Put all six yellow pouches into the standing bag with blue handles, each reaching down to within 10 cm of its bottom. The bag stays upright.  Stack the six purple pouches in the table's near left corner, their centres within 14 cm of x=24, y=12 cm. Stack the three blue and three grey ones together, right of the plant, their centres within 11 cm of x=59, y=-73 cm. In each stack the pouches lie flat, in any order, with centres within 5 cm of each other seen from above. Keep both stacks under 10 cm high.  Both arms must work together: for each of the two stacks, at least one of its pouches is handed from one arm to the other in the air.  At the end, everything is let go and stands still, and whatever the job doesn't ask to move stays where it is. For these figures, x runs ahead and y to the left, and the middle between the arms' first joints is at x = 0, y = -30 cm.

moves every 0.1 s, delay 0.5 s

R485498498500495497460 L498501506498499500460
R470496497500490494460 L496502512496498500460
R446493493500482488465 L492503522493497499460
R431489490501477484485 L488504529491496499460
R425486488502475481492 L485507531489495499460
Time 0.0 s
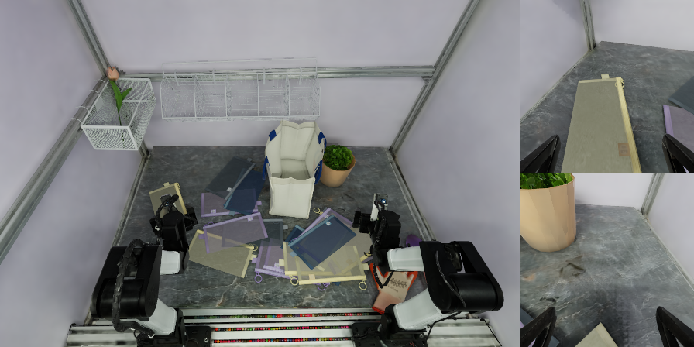C551 R599705371519541589598491483096 L420701369464536586593504537095

R426486487503475480500 L483511529487494498472
R429489486503475479500 L483514527485493498488
R428487487504476479500 L482515526484493498500
R426484490506476479500 L482515525484493498500
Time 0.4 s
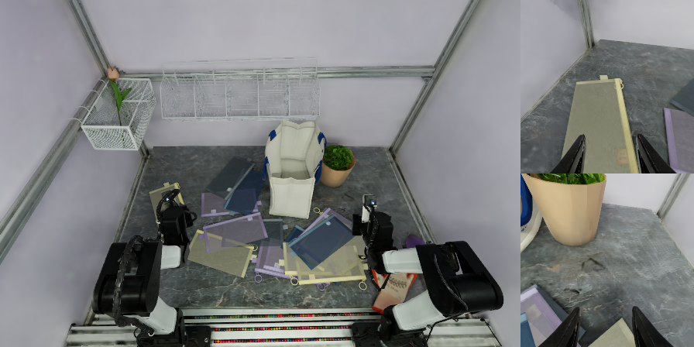C551 R587705369509541591599485497046 L420700373464539585593505537037

R424483492508476480500 L481516523483493498500
R425489491507477479500 L480516522482492498500
R425494490507477478500 L480516521482492498500
R424495490508477479500 L480516520482492498500
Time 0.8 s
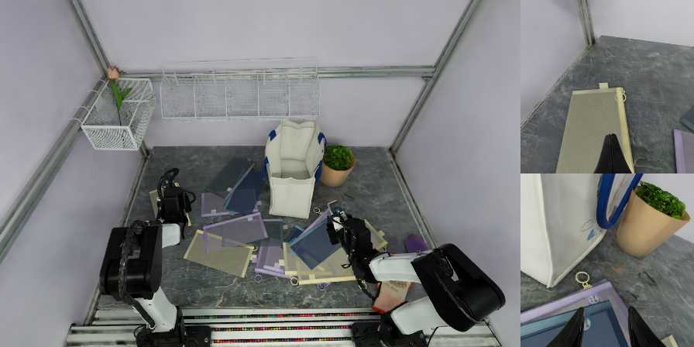C551 R560703364487541590591468528042 L417701385462547579592508539000

R424495490509478479500 L479518518481492498500
R423496490510478480500 L479520517480492498500
R422497490510478480500 L478521516480492498500
R422499489511478480500 L479523513479492498500
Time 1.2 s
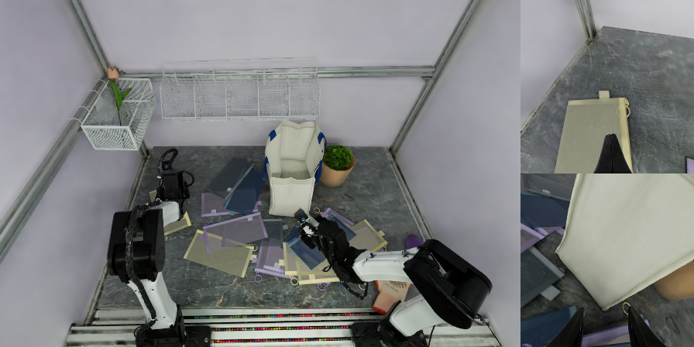C551 R533699360468539586571450549042 L412702397460558571590511542000

R422501489512477479500 L479525510479492498500
R421504487512477479500 L481527505479492498500
R420507485513476479500 L483528499480493498500
R420512482513475479500 L486527493483493499500
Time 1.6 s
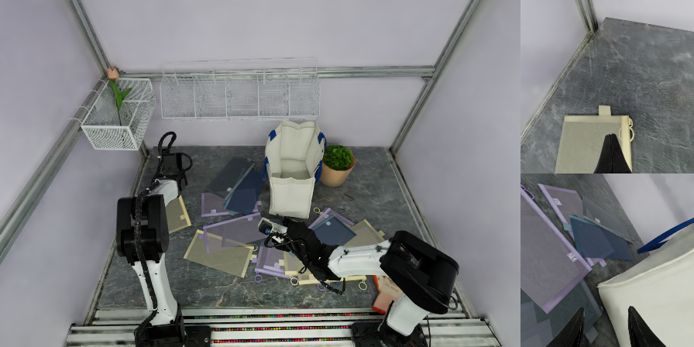C551 R507698356453540579546434560042 L408704408458568560588515544000

R421516480514474479500 L488524490485494499500
R423522478515473479500 L490518488489495500500
R424525476516472479500 L491512489492496501500
R433529475515473480500 L491508490495496501500
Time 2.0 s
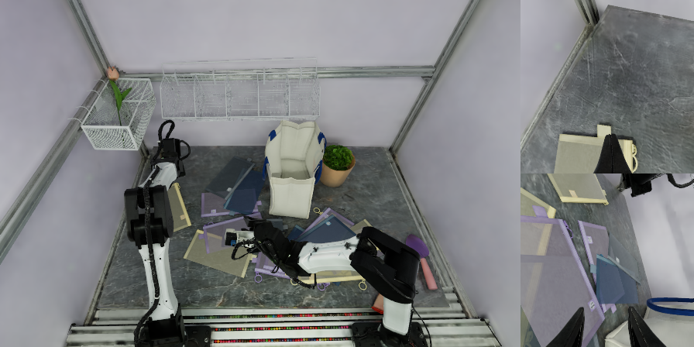C551 R481697353443540572519421559042 L403708417457576548587520546000

R440531474514474482500 L491506493496496501500
R456529477511479485500 L491505495498497501500
R467526481509483488500 L491505496498497502500
R481518487506488491500 L492505496498497502500
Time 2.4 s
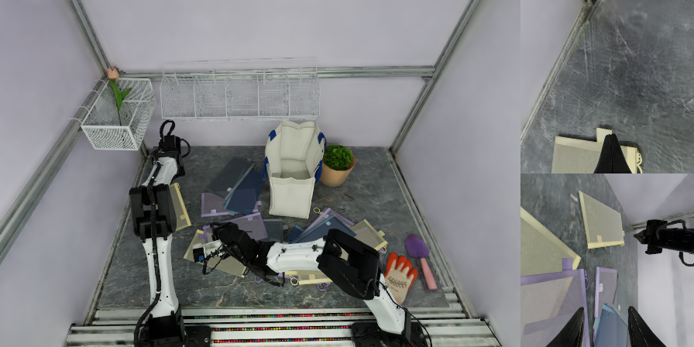C551 R455701348433542562490413548042 L402713417458582538586523545000

R489509492504492495500 L495505496498498501500
R494504494502495497500 L498503498
R495502496501497499500
R495501496 L500498501
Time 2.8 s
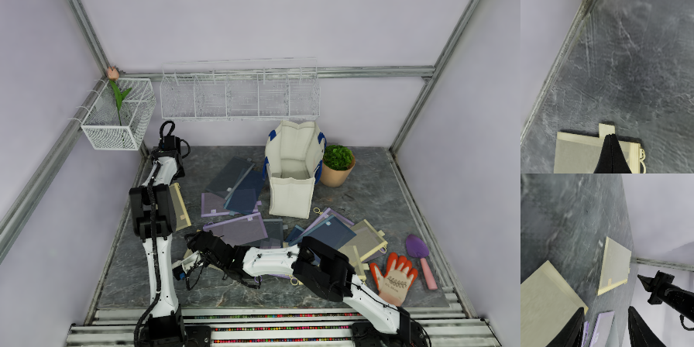C551 R437709342427545551467411531042 L401714416457583536586524546000

R495501496 L500498501
R495502496 L500498501
R497504497 L501498501
R499505497 L501498501
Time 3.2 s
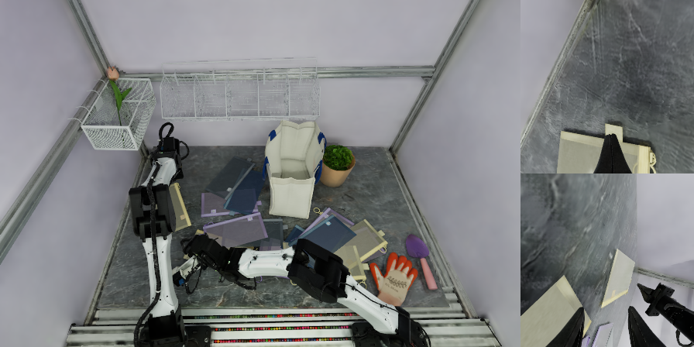C551 R434712341426547548460412525042 L400715414456583533584526547000

R500503498 L500498501
L500498501
L500498501
hold
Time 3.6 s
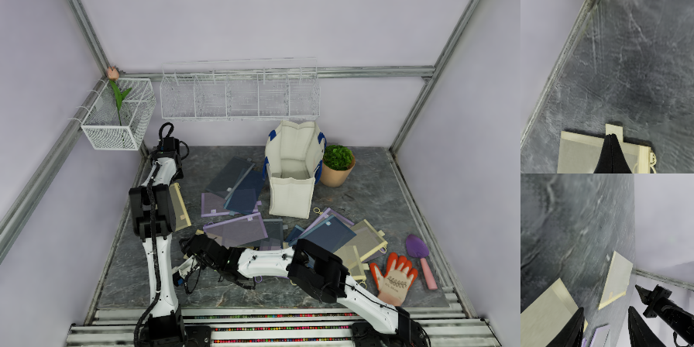C551 R433712340426547548460412524042 L400715414456583533584526547000

hold
L499507501499500500500
L498516501498500500500
L498521500
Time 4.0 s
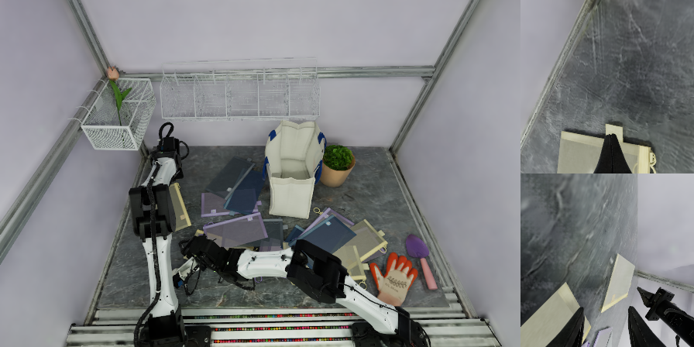C551 R433713340426548547459412525042 L400715414455583533584526547000

L499525498496500499500
L499522498496500499500
L500517499
L501517498
L502519496
L503518495
L504518493
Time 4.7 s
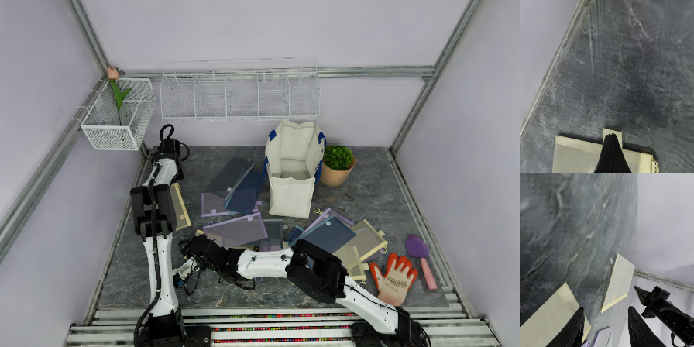C551 R433713340426548547459412525042 L399719415456584532584527547000

L509513490
L514511486
L524511476
L533511467495501499500
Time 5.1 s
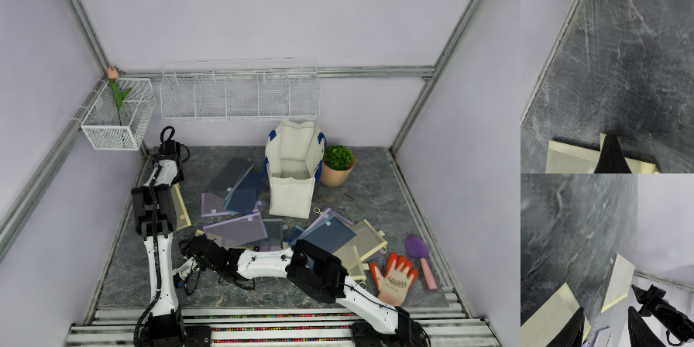C551 R433713340426548547459412525042 L399722415456584532584527547000

L542511461494501498500
L546511460494502498500
L546510460495502497500
L544510459495502497500
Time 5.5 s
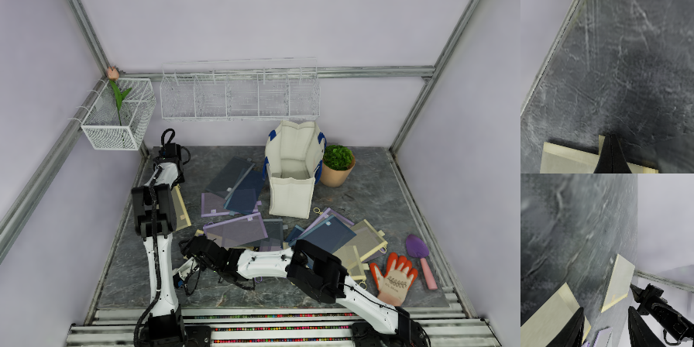C551 R433713340426548547459412525042 L399723414454582534583526549000

L537510463495501497500
L532510468495501497500
L522510476495501498500
L515510481495501498500
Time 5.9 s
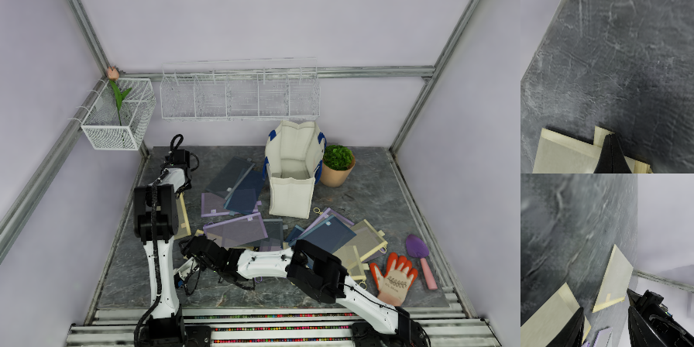C551 R433713340426548547459412525042 L408723406453582533583527549000

L511510483495501497500
L511510484494502497500
L511510484494502497500
L511510484494502497500
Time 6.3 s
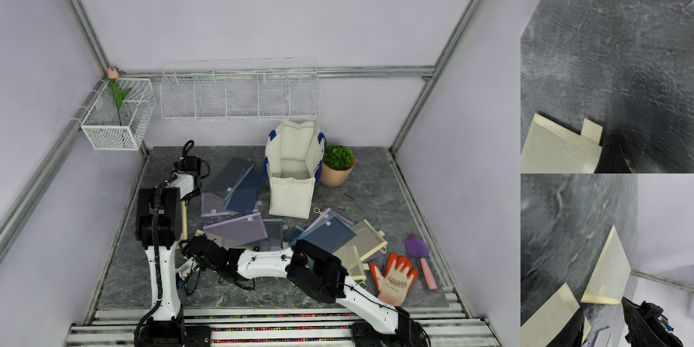C551 R433713339426548547459412525042 L417723399453582534583527549000

L510510485494502498500
L508509488495502498500
L505508490495501498500
L504509491495501498500
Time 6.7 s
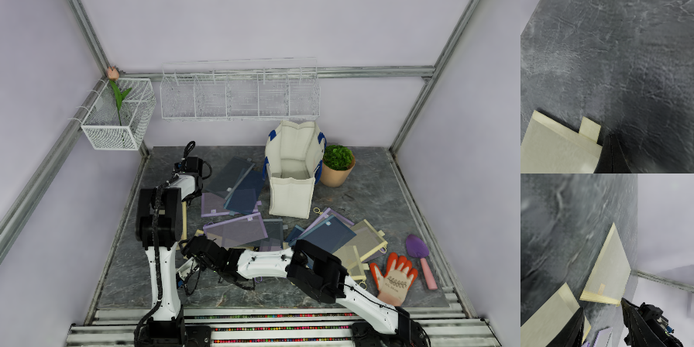C551 R433713339426548547459412525042 L418723398453582534583527550000

L504508492495501498500
L504508492495501498500
R501499500 L500501498498501499500
R502498500500501500500 L496493505501500500500
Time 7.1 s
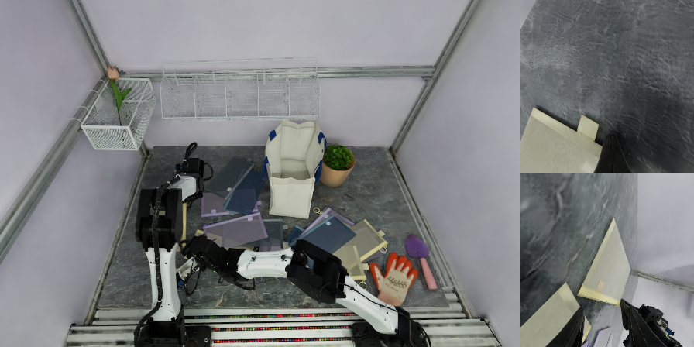C551 R433713339426548547459412525042 L419723397453582534583527549000

R503498500500502500500 L495478505
R504496499500503500500 L495464506
R505494499500504501500 L489462506504490496500
R506491499500505501500 L481461509509480493500
R506489500501505502500 L475462512514471490500
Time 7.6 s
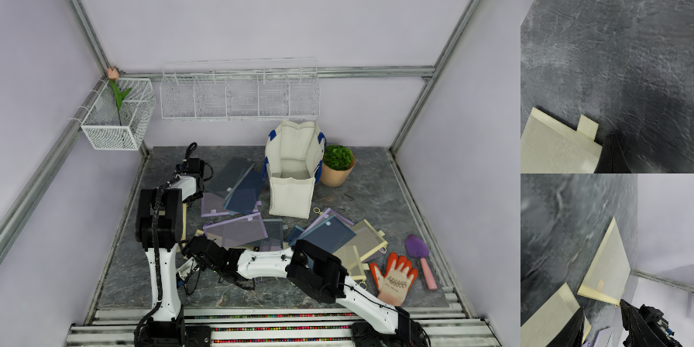C551 R433713339426548547459412525042 L419723396454582533583527549000

R505484502501504503500 L469468511516466489500
R504482503501504503500 L469477507515464488500
R503483503501503502500 L473484506514464488500
R502483503501502502500 L477489507513466489500
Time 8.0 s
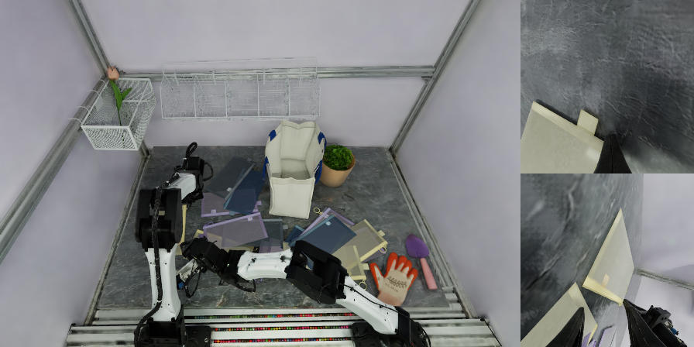C551 R434715339427549548458413526042 L421721393457587526584527548000

R501483502501502502500 L479494508512468490500
R501483501 L481497509510474493500
R501483501 L482498510509479495500
R500483501 L484495513509486499500
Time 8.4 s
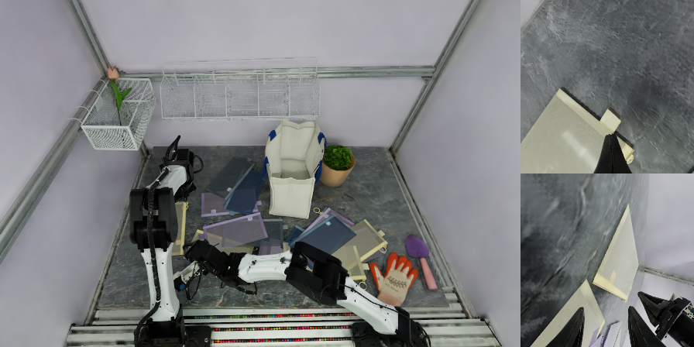C551 R436717338429550550459413528042 L415716392463591519568513572000

R500484501 L485492516509491502500
R500489501 L485491518509494503500
R500496501 L485490518508496504500
R501502500 L484490518508496505500
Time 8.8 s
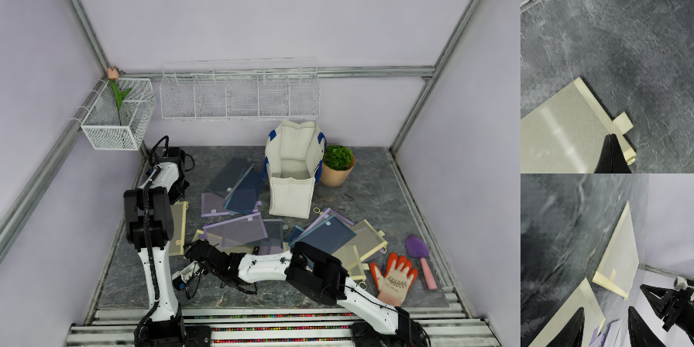C551 R436716339430550551459413528042 L413716389470594513546503589000

R501505500 L484490518508497505500
R500504500 L484491517507497505500
R500503500 L487494513505498504500
R500503500 L492497508503499503500
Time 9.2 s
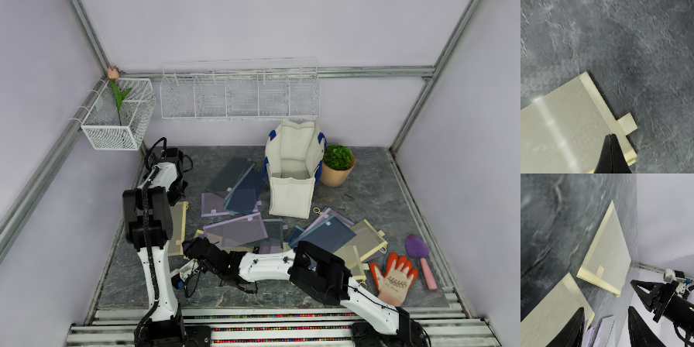C551 R436711339429547552462412528042 L413717388472595511539501592000

R500503500 L497499503
R500503500
R500502500
R500503500 L501501499
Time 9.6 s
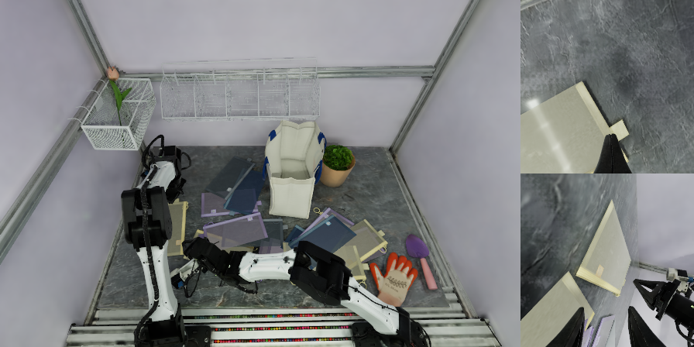C551 R436711339429548552461412528042 L410715391470594515537497593000

R500502500 L501501499
R500502500 L502501499
R500502500 L501501499
R500502500 L501501498
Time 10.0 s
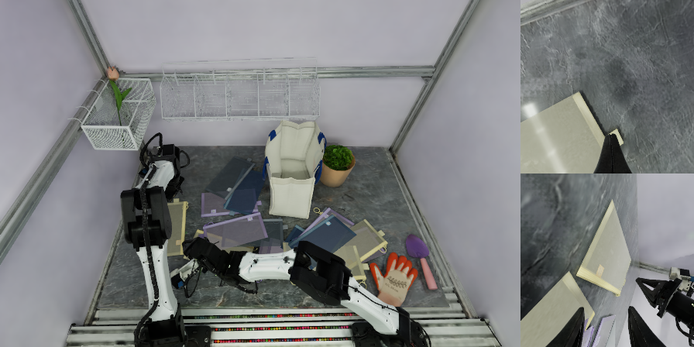C551 R436711339429548552461412528042 L408714393468593517536495593000

R500502500 L501501499
R500502500 L501501499
L501501499
R500502500 L501501499
R500502500 L501501499
R500502500 L501501499
R500502500 L501501499
L501501499
L503504492498500500500
L504507485496501500500
L504510487495501500500
L502507495497500500500
L501503503
L500506503499500500500
L500504503
L500501504
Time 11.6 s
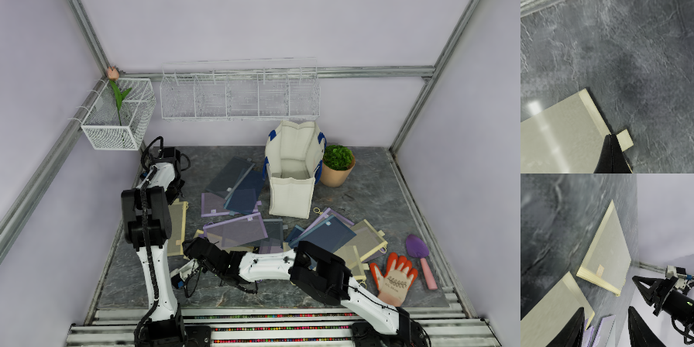C551 R436711339429548552461412528042 L409718390469594513536499593000

L500497505
L500495506
L500495506
L500496506
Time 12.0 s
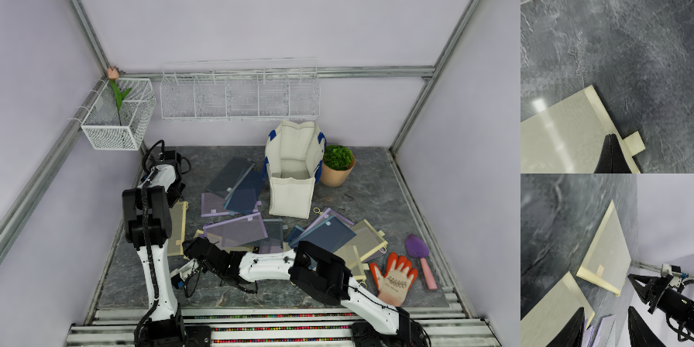C551 R436711339429548552461412528042 L409721388469595510536502593000

L500498504
L500501502
L501506499
L501509498499500500500
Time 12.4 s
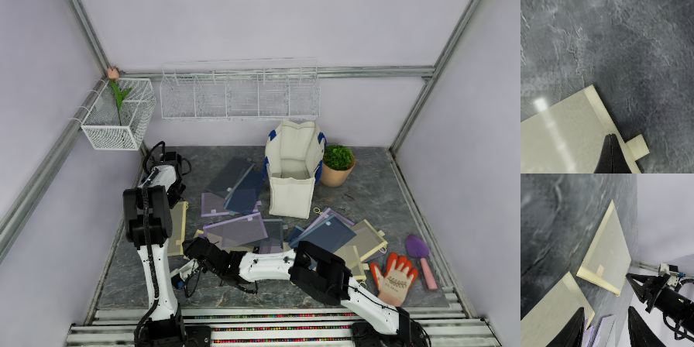C551 R436711339429548552461412528042 L409722388469595509536503593000

L502512495
L504516491
L504515491
L503511493
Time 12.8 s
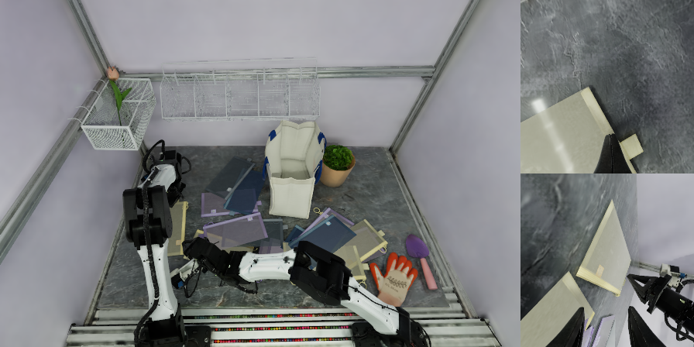C551 R436711339429548552461412528042 L409721389469594510536502593000

L504510492
L504510492
L504510492
L504510492
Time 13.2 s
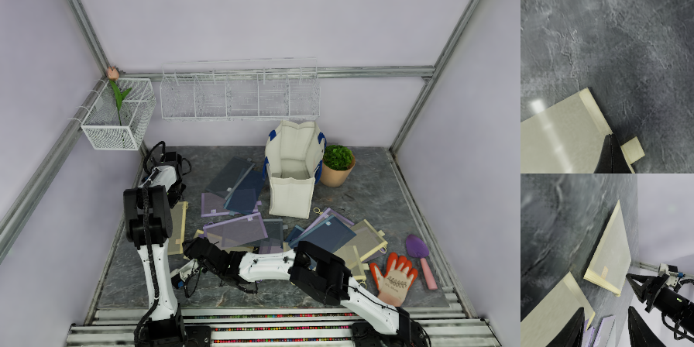C551 R436712339429548552461412528042 L409722389468594511536501593000

L504510492
L504510492
R491510499500502500500 L504510492
R483519498500505500500 L504510492
R483516498500504500500 L504510492
R490506498500503500500 L504510492
R496498501 L504510492
R496498504 L504510492
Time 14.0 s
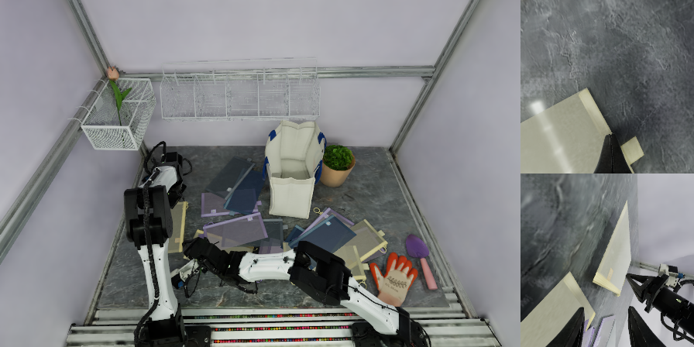C551 R436712339429548552461412528042 L409722389467594511536501593000

R490498509 L504510492
R487498513 L504510492
R485497516 L504510492
R486498515 L504510492
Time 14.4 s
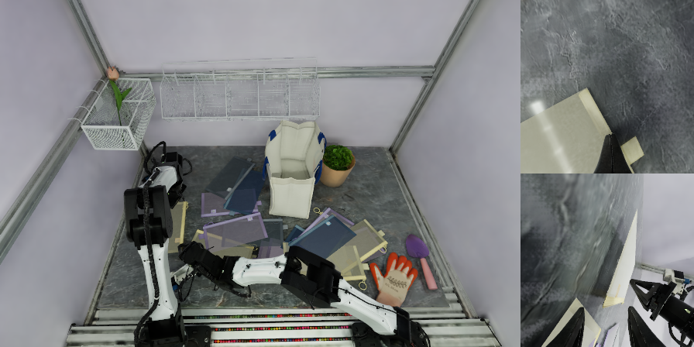C551 R432717338430547554462412528042 L409723389467594511536501593000

R493499512499501498495 L504510492
R499501508499501497495 L504510492
R503502504499501497500 L504510492
R501500503 L504510492
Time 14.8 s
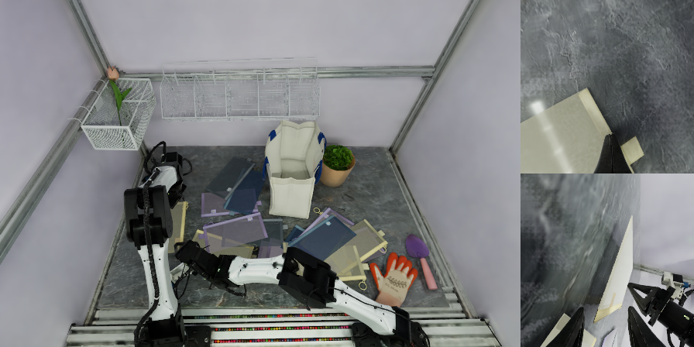C551 R427716340430546554463411528042 L409723389467594511536501593000

R501497504 L504510492
R500497504 L504510492
R499489503501500501483 L504510492
R498481503502500503483 L504510492
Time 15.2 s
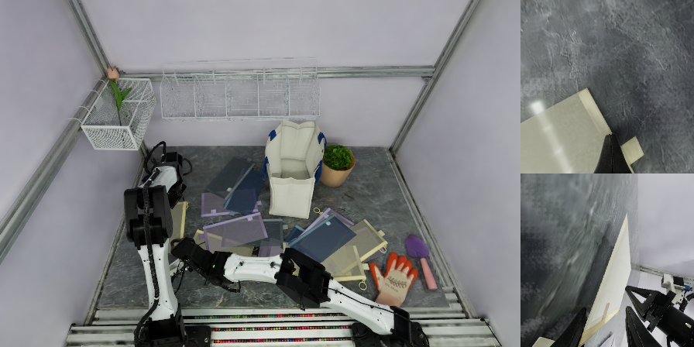C551 R425716342431547555463412528038 L409723389467594511536501593000

R498472504504500505478 L502498495498500498500
R497460505505500507486 L501486499497500498500
R496454505506500508486 L504467488497500498500
R498454504505500507490 L507452477497500498500
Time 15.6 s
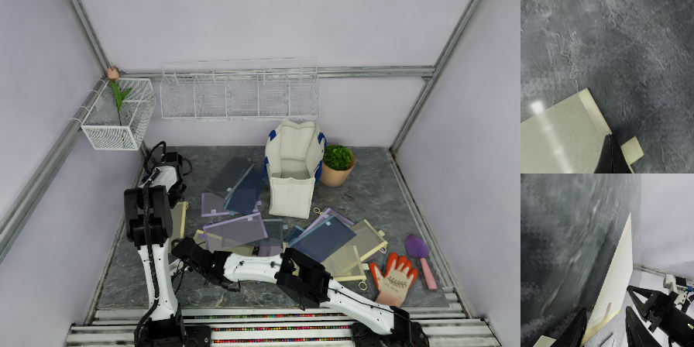C551 R425716342431547555462412529034 L409722389467594511536501593000

R501462503503500504494 L510445465497500498500
R503472502 L510434461
R503465501 L509446473505502495540
R503453501 L509465483507504491540
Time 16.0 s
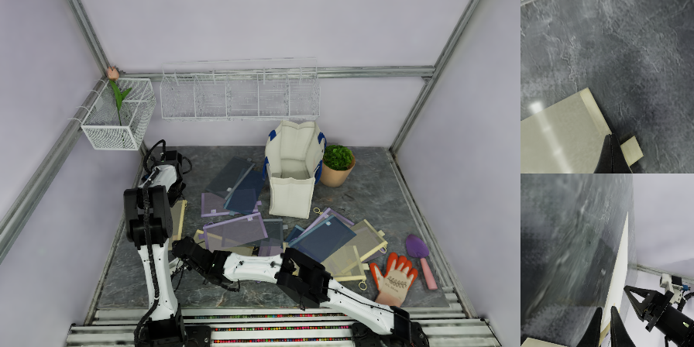C551 R424713343430543556465410526009 L409720390467594512536501593000

R503454501 L508486490505503491528
R503457501 L505495495503503493500
R502463501 L502495498503501496500
R501466501502500503497 L501493499503501497500
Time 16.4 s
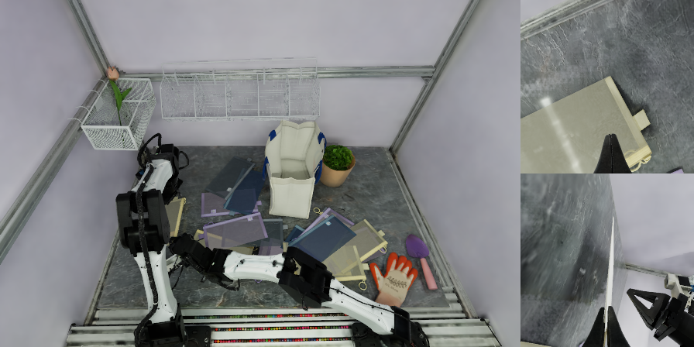C551 R423708344428539557469408524004 L410706383468594510536502593007

R501466501502500503497 L500492499503501498500
R501467501502500503497 L499492498503501499500
R500468501502500504497 L499492498
R499473502502500504497 L499491499
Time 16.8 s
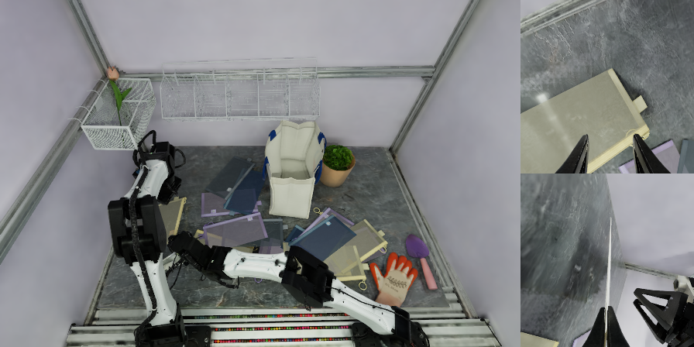C551 R423705344429541557467409524004 L412701380474596514539497592041

R499482501501500503497 L500494501
R499494501
R500502501
R500505500 L500502499
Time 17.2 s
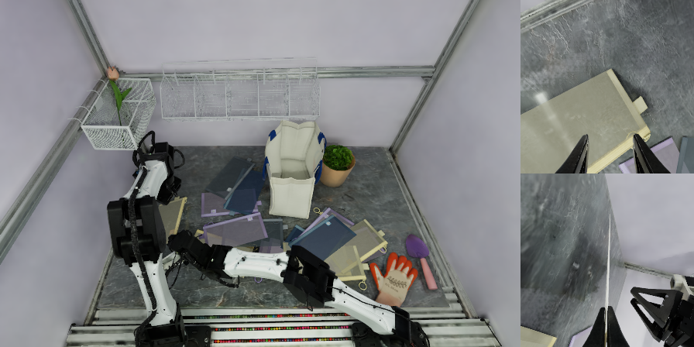C551 R423702344429542557466409524004 L413701380476596515539496592041

R500504500 L500502499
R500504500 L500502499
R500504500
R500504500
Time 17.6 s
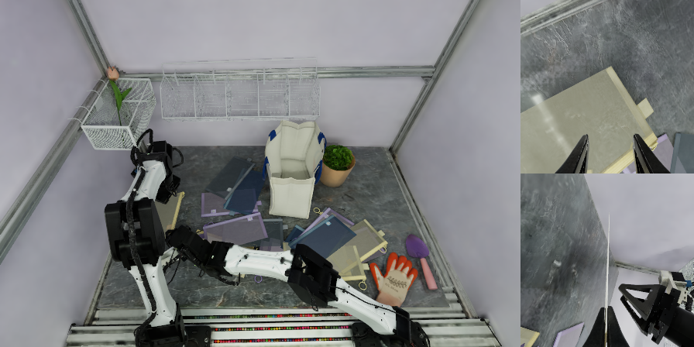C551 R423695344428538557470408523004 L412699380476595517540493592041

R500504500
R500504500
R500504500
R500504500
R500504500
R500504500
R500503500
R500503500
R500503500
R513510499506509498498 L500499500503501496500
R526516498511517496498 L501497500506503491500
R544519495515526494498 L502495498509505488500
R551505488518529496498 L503490500513507486500
R560483482518532503497 L506488501514508485500
R570475482517534506497 L508490502515509485500
R573461482514534515497 L509493501514510485500
R572450481511532524497 L509495498514511485500
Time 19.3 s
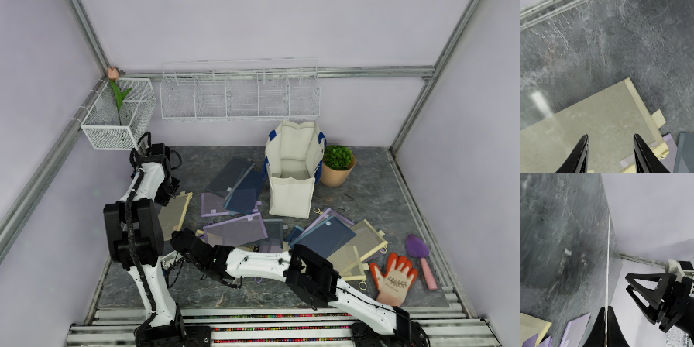C551 R429703345435540565466408522003 L412701378480596517540492591041

R556432484506526533497 L509495498514512485500
R541421486502520539497 L510494497515513485500
R525411492499514543497 L512494497515513485500
R519411494498510543498 L513495496515514485500
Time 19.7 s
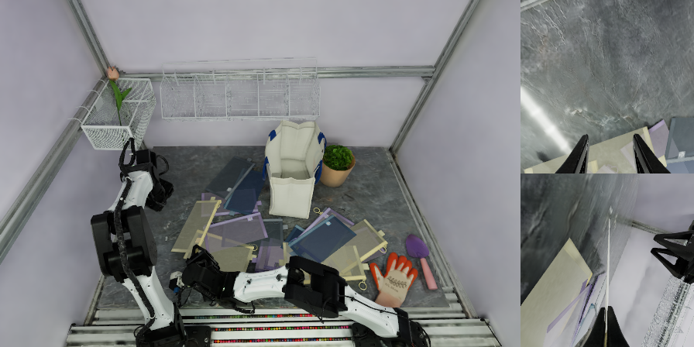C551 R447709337458532585463409516003 L412701375494596527541477588041

R516415497497506541498 L516495495515515486500
R515420498496504538498 L518495494516515486500
R516421500495502537498 L523495493516515486500
R518418503495502536498 L525494494516516487500
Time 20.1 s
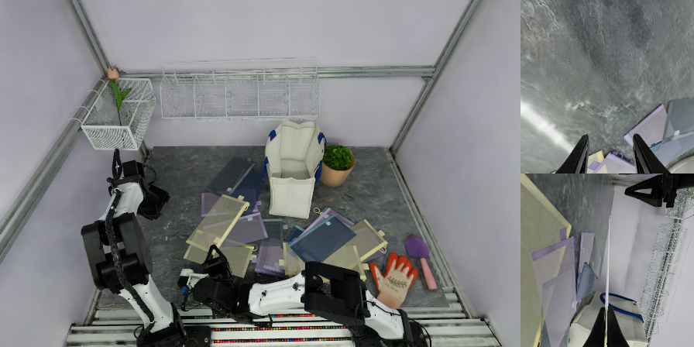C551 R462693332471518594490402516003 L412703370510593535543464583041

R524418507495502537498 L528494494516516487500
R529419509494502536498 L531494492516517488500
R538426514494503536498 L533494490516517488500
R543431517493504535498 L535494488516516488500
